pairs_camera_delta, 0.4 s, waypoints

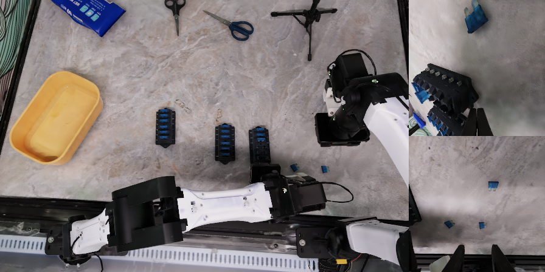R 290 8 765, 7 32 95, 100 -3 -6, 30. L 138 88 830, 0 -29 96, -1 96 29, 0. Camera 845, -3 -31 -95

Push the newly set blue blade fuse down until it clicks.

R: position x=+0 y=+0 z=+0 rotation rx=+0.1 ry=+0.0 rz=+0.0 grip=-1 | L: position x=+3 y=-6 z=-6 rotation rx=+1.4 ry=+0.9 rz=-0.8
